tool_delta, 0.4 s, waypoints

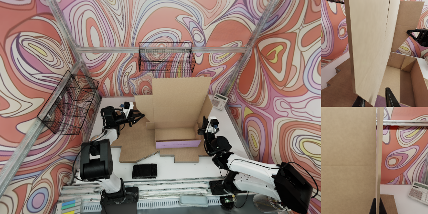R 261 615 435, -5 -15 99, 100 -1 5, 2. L -104 639 478, 94 2 35, 35 -11 -93, 25. Camera 887, 1 77 64, 100 -1 0

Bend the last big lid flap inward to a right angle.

R501500500500500500498 L521508497510503512475
